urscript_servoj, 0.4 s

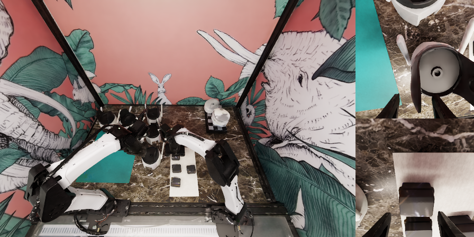R joints 48 121 96 -65 0 43, 272 -6 54, 0 0 -100, 7 -100 0, 65. L joints -30 81 65 -64 -5 -22, 244 178 132, 19 -2 -98, -13 -99 0, 46. Camera -56 -34 795, 64 3 -77, 6 -100 1
servoj([0.8350, 2.1037, 1.6790, -1.1336, -0.0072, 0.7466]) # right
rq_move(85) # right
servoj([-0.5191, 1.4086, 1.1416, -1.1211, -0.0903, -0.3871]) # left
rq_move(135) # left

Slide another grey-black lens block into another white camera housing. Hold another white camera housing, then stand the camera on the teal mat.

servoj([0.8336, 2.1152, 1.6374, -1.0864, -0.0018, 0.7448]) # right
rq_move(82) # right
servoj([-0.5097, 1.4481, 1.0876, -1.0238, -0.0906, -0.3857]) # left
